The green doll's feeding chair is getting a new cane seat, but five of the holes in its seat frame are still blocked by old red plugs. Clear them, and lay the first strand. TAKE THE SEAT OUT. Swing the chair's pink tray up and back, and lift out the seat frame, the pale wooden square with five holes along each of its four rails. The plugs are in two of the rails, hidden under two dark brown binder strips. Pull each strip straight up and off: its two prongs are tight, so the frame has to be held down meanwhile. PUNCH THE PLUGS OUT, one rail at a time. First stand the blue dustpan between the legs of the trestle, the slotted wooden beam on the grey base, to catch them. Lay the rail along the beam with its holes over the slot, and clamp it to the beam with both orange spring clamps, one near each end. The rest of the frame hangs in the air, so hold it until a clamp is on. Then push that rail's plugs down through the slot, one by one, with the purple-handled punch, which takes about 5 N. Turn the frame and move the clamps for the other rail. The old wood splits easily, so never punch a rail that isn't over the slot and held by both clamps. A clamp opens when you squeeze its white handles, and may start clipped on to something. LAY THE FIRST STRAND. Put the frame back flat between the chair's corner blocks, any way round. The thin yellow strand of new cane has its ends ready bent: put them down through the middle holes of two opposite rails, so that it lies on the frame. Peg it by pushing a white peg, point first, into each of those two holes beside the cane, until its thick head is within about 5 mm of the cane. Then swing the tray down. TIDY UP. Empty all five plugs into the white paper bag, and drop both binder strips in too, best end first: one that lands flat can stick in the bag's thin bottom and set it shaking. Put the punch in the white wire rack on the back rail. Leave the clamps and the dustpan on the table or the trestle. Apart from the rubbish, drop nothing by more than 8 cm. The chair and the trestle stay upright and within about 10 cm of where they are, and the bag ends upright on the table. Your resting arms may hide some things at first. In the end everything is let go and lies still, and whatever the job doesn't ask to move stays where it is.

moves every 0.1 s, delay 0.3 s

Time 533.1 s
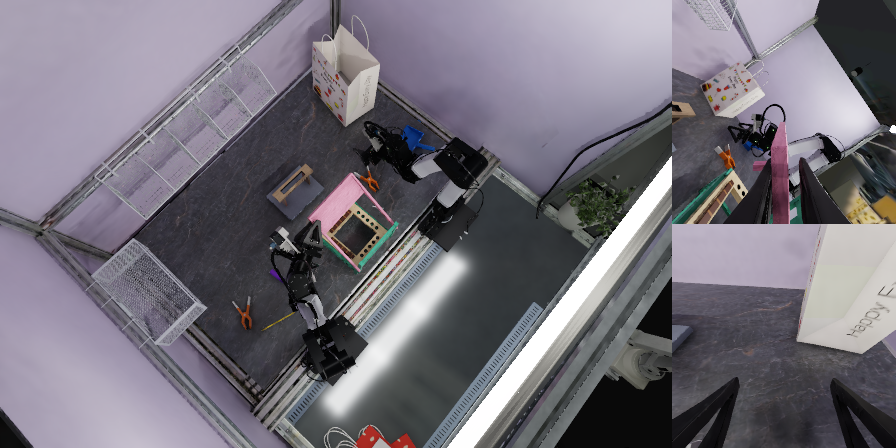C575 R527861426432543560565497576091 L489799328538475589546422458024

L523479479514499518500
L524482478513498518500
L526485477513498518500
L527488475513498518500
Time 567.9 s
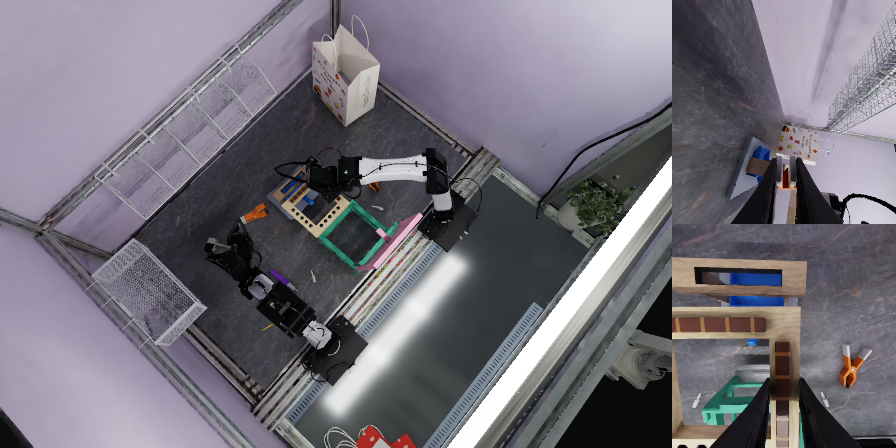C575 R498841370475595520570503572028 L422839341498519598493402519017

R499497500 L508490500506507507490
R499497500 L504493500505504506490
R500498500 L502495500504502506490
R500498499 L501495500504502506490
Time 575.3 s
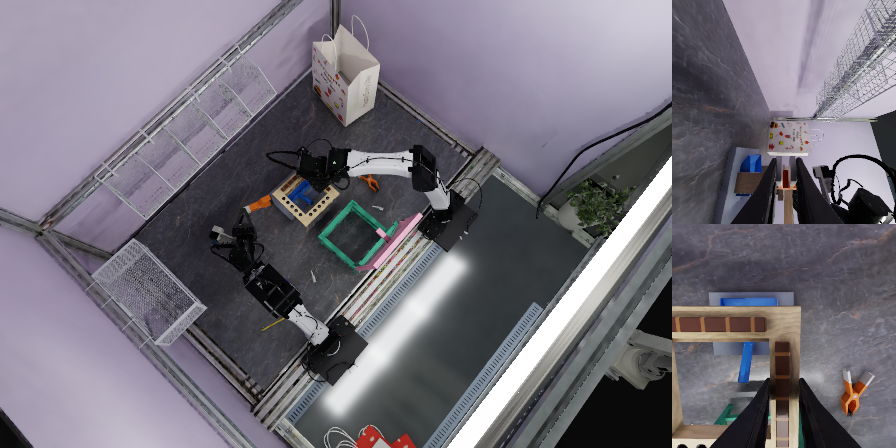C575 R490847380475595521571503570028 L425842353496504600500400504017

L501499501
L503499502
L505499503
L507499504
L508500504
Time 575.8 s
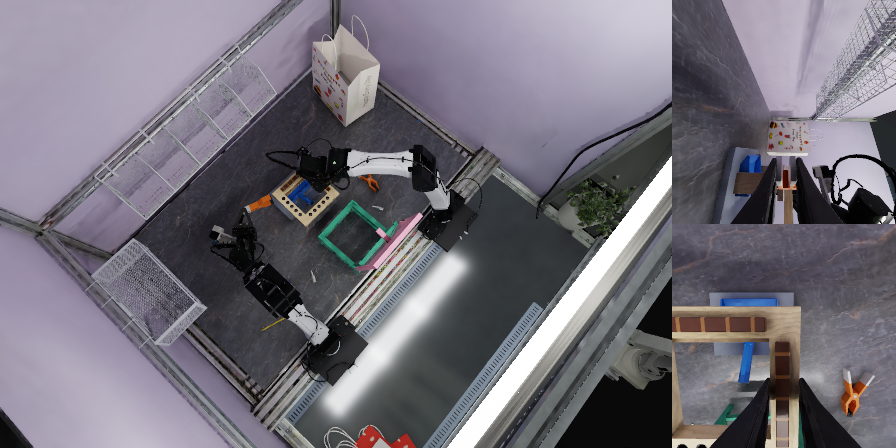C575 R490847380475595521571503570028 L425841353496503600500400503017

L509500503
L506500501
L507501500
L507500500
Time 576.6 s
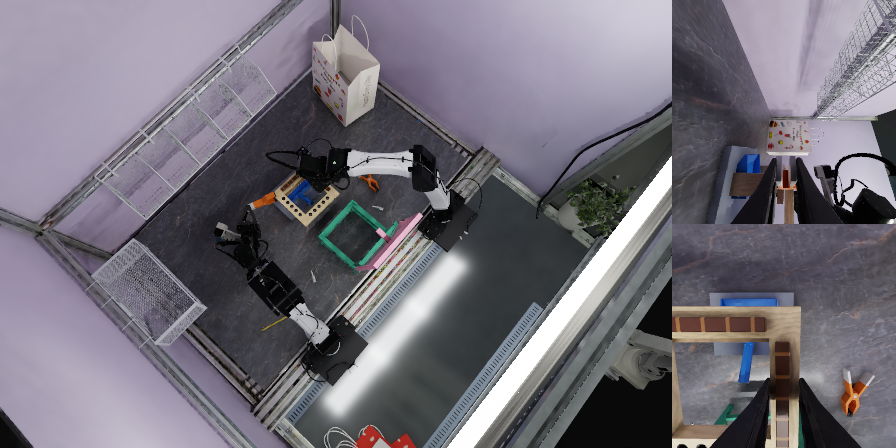C575 R490847380475595521571503570028 L429842356497503600500400504017

L502498498
L502498498
L502498498
L501496499
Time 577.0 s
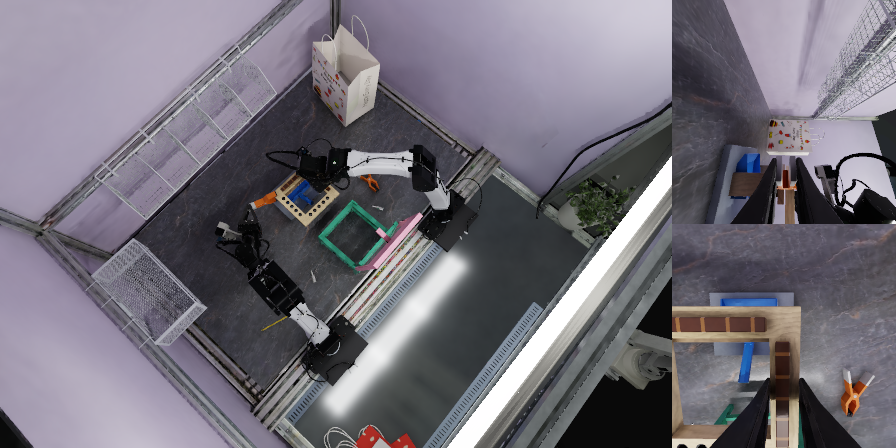C575 R490847380475595521571503570028 L429842356496504600500400504017

L501495499
L500495500
L500495500
L500495500
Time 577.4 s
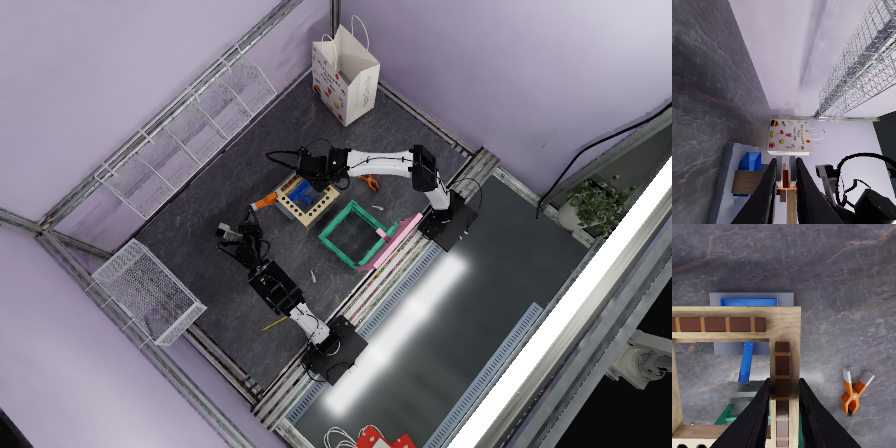C575 R490847380475595521571503570028 L430843356496504600500400504017

L500495500
L500497500
hold
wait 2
L501501500
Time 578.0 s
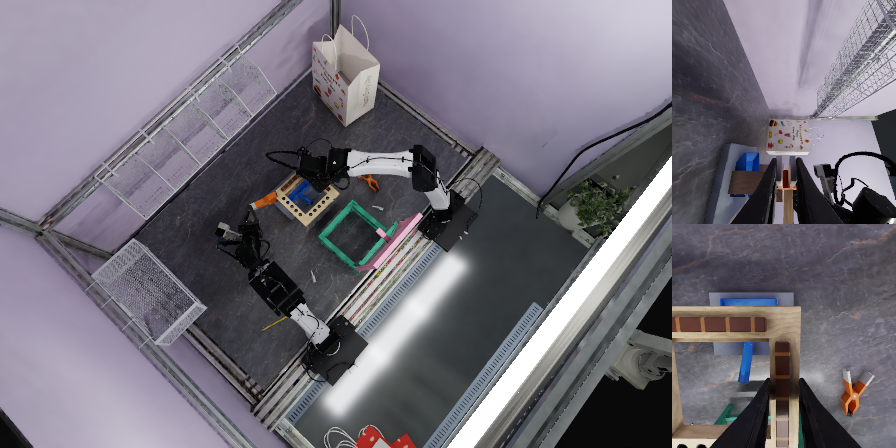C575 R490847380475595521571503570028 L430841356496503600501400503017

L502501501
L502501501
hold
L501501500500500500514
L500501500500500500506
hold
L500500500500500500493
hold
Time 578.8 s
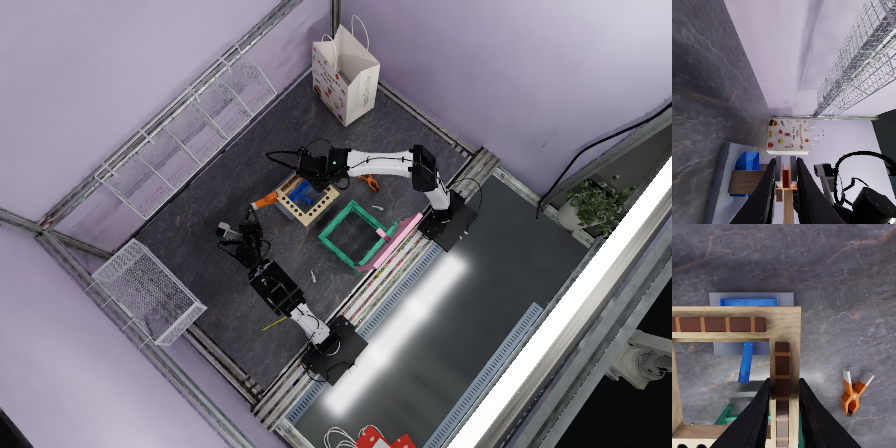C575 R490847380475595521571503570028 L430842356497503600500400504029

hold
hold
L500500500500500500519
L500500500500500500519
L500500500500500500510
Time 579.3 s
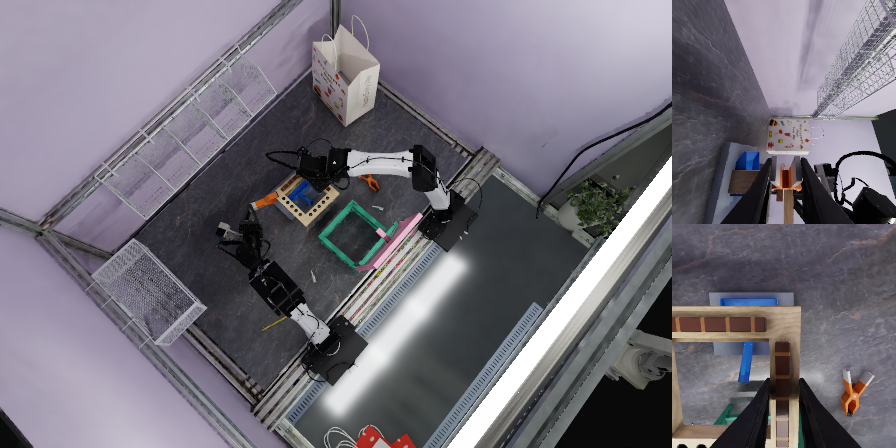C575 R490847380475595521571503570028 L430842356497503600500400504026

hold
hold
hold
L500501500500500500522
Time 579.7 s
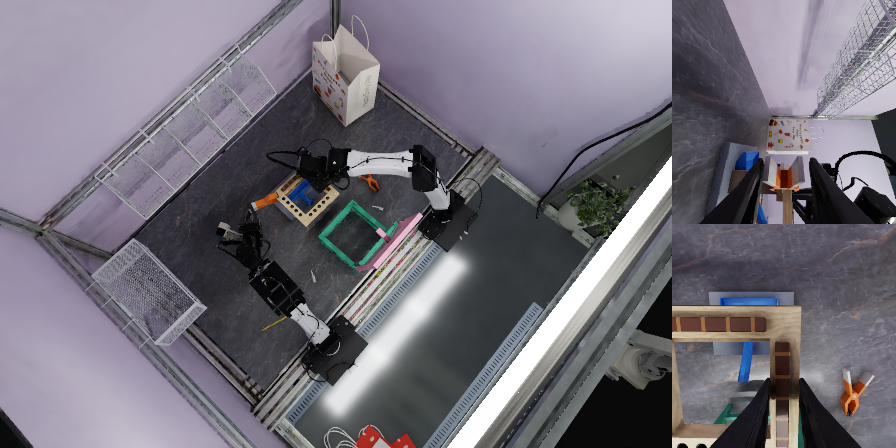C575 R490847380476595521571502571028 L430841356497503600501400503044

L500501500500500500522
R500500500500500500508 L500501500500500500512
hold
R500499500500500501521
R500499500500500501521
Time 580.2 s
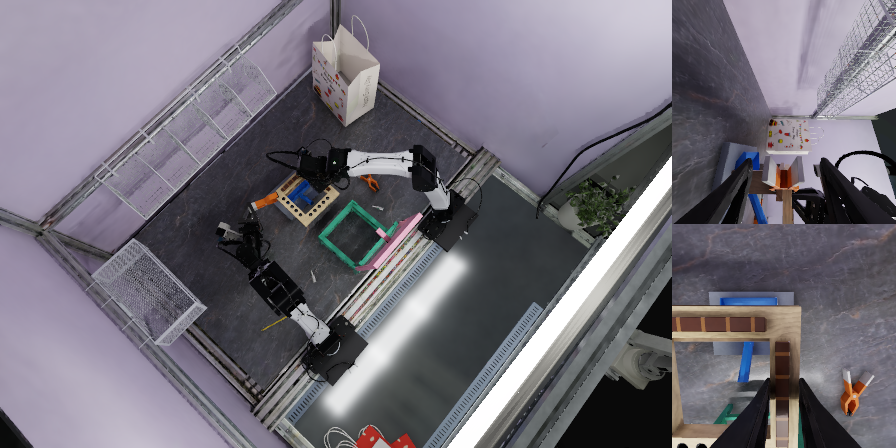C575 R490847380476595521571502571028 L430841356497503600501400503065

R501500500500500500513
R503500500
R504501500
R504501500
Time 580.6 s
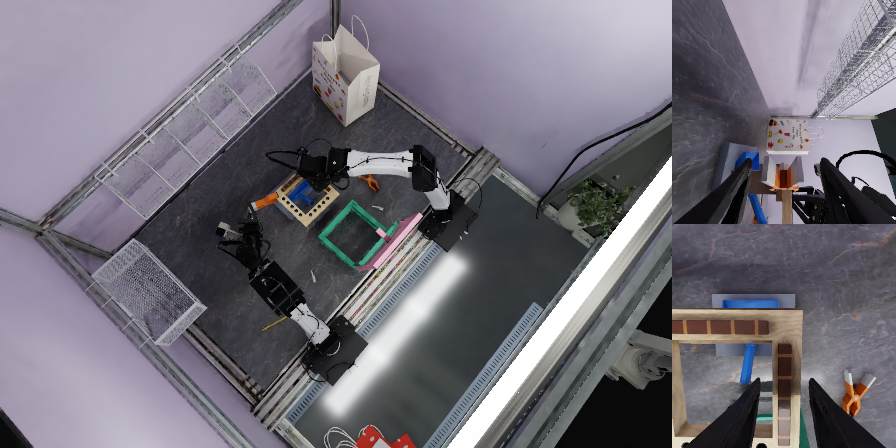C575 R489847380474594521571503571048 L430841356497503600501400503065

R503501499 L500501489497500499500
R503501499 L500500478495500499500
R504493497 L501499471493500499500
R505484494 L499495469493500500500
R505473493 L500497476494501500500
R505465494 L503503483494502499500
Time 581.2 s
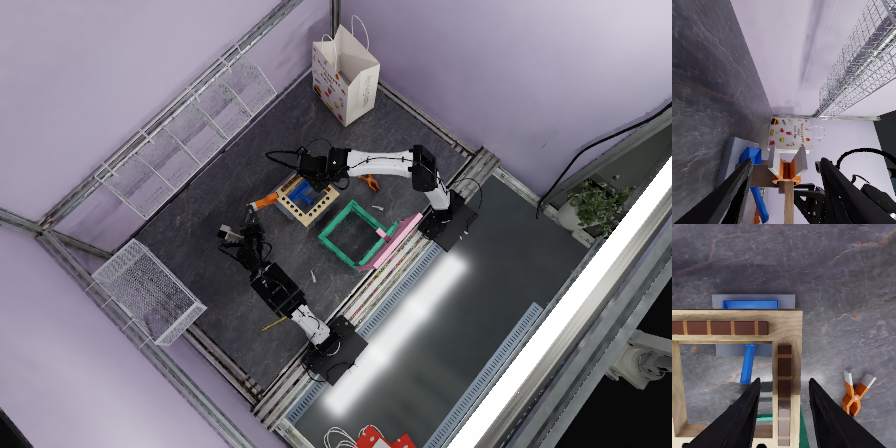C575 R490847380475594521571503571048 L431841351496506600500400506065

R519471501499501499500 L504508491495502498500
R533481507498501497500 L503509495495502498500
R550503518497502495500 L501506496497502498500
R559523527495502493500 L501503497498502499500
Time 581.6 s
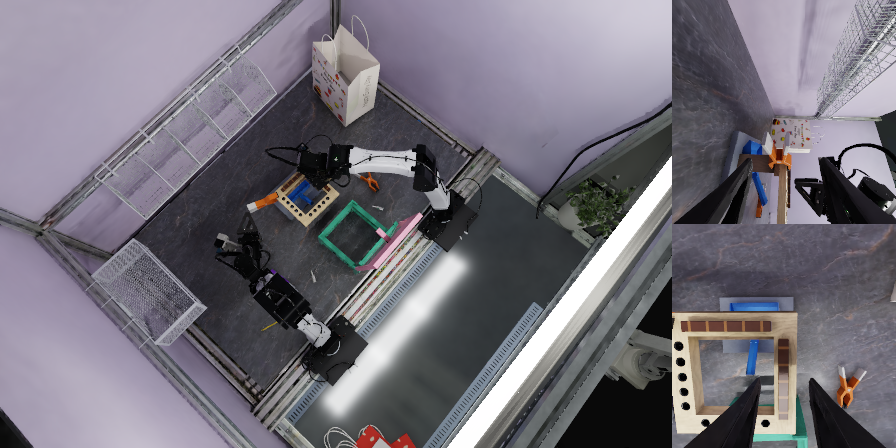C575 R490838380473594521571504570048 L430839345495509599501400509065

R560539532493502491512 L500502497
R552543531491502492512 L500502498
R543544527488504492520 L500501498
R539544524485505492514
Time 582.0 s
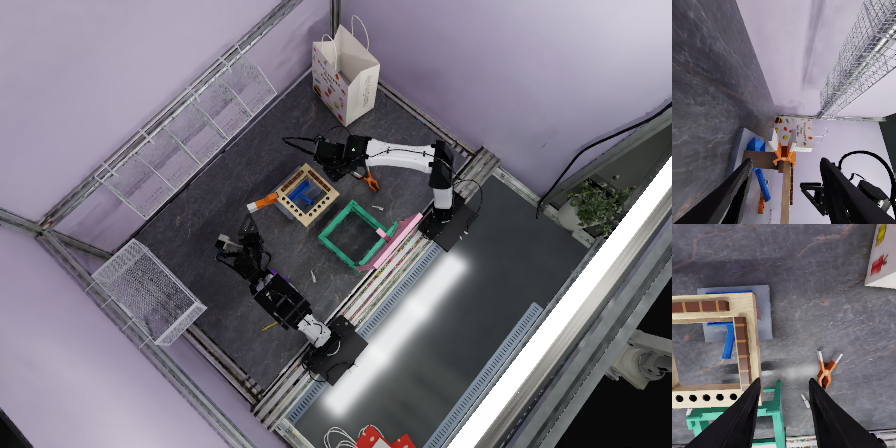C575 R510840387481597518576502565054 L431840345496511599501401511065

R531538518485505492516
R527535513486504492509
R518530505489501493507
R514528499490499493500
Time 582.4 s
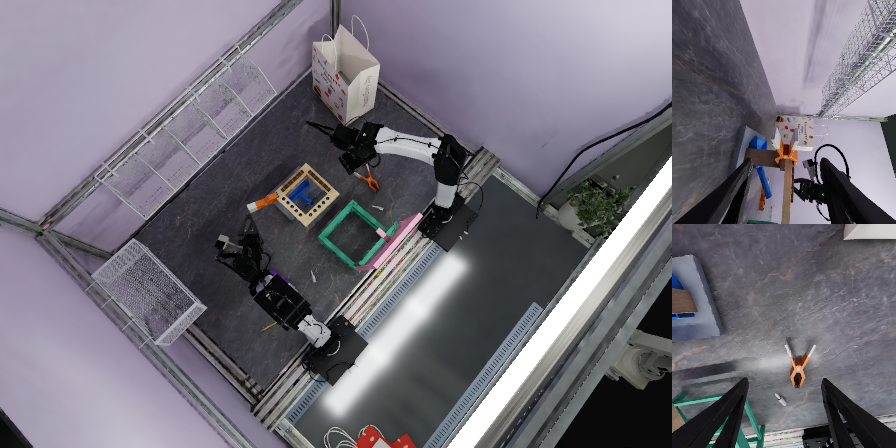C575 R526851397491599508583503556077 L431840345497512599500401512065

R508521495493498495500
R504516494494498496500
R504514494495498496500
R504514495496498496500
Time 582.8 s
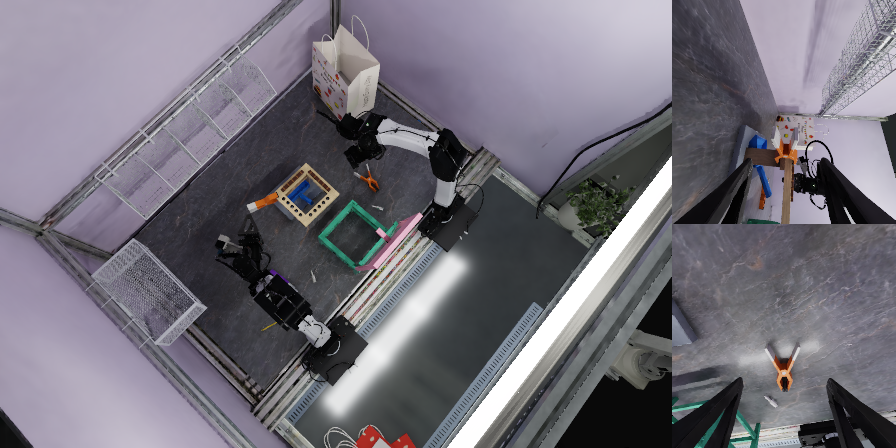C575 R530856400494600501585504553084 L431841345497512599500401512065

R504513495496498496500
R504513495496498496500
R504512495497498496500
R504508496498499497500
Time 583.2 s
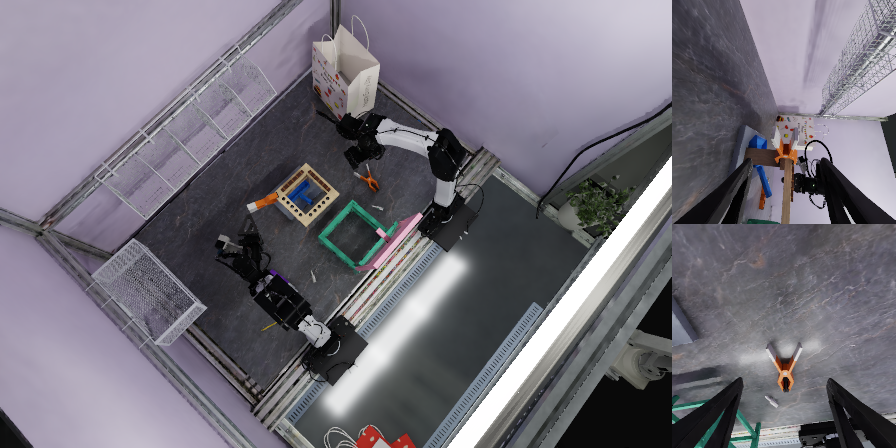C575 R530857400494600500584505553084 L431841345497512599500401512065

R502503498
hold
hold
hold
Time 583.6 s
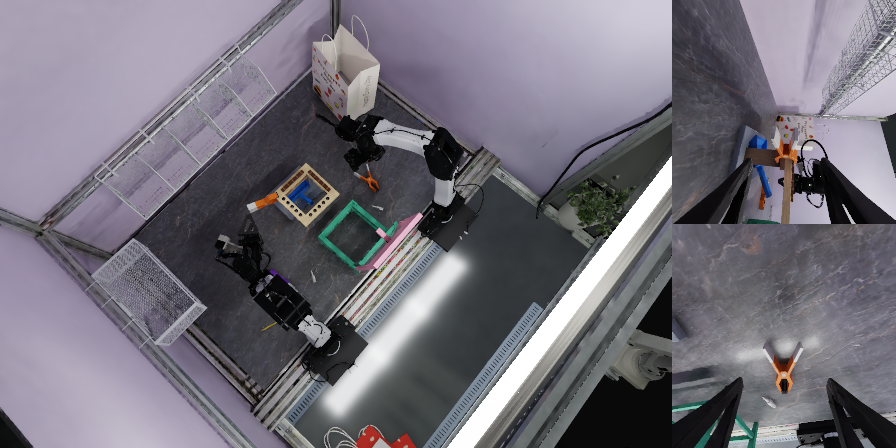C575 R531859399497600497584504554084 L431841345497512599500401512065

R499509499500499500500
R499519498500498500500
R499528498
R497531500501498500500
R493527502502498502500
R491522503502498503500
R491517503502498503500
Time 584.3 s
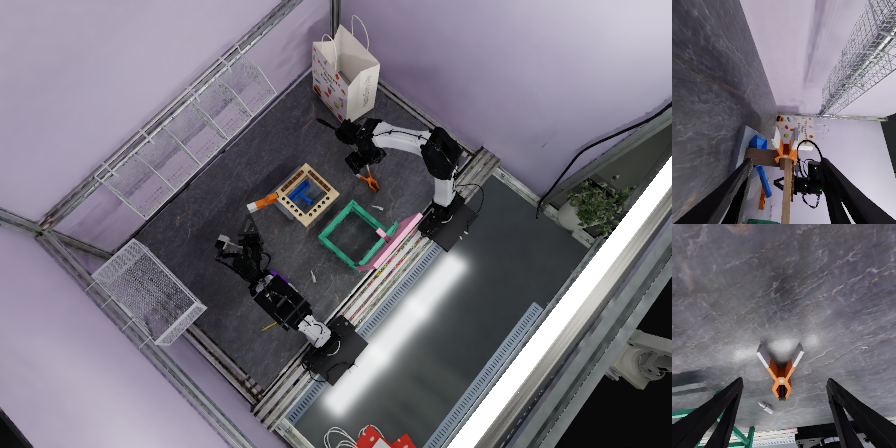C575 R533866397500600495584502555084 L431841345497512599500401512065

R492514503502499503500
R493513502502499503500
R494512501
R494508501
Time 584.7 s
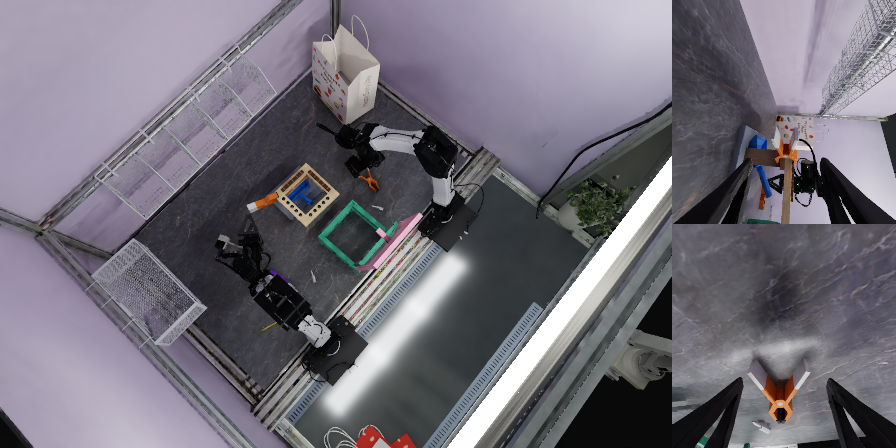C575 R532873398499600496583503556084 L431841345497512599500401512065

R494504501
R495502501
R496501500
R497501499
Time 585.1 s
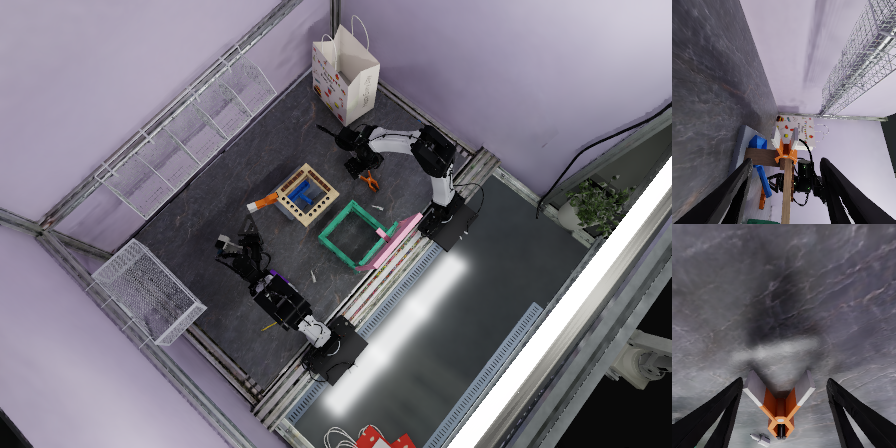C575 R531876398499600497583503556084 L431841345497512599500401512065

R498501499501499500495
R499501499500499500495
hold
hold
